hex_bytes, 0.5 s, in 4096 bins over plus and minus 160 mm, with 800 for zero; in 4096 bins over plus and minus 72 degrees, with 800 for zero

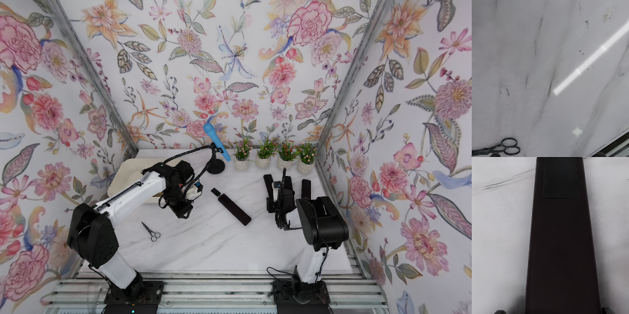R 192 856 507, -10 61 79, 99 0 13, 59. L -224 730 371, 4 100 -6, 70 -7 -71, 60. Camera 870, 0 73 68, 100 0 0

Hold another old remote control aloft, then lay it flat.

7C58028267FF8057FB5CE8008008008008008005B8
